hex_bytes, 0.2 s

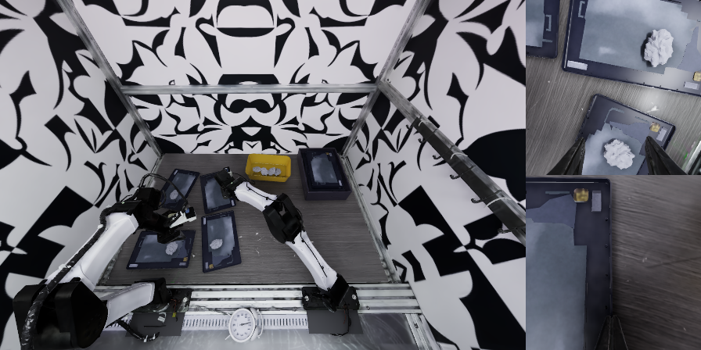R -157 784 517, -16 82 55, 95 -2 31, 2. L -322 695 263, 31 94 12, 41 -2 -91, 57. Camera 801, 0 78 62, 100 -1 0

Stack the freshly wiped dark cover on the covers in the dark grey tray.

8A48027187F68197FEFFF800800800800800800670
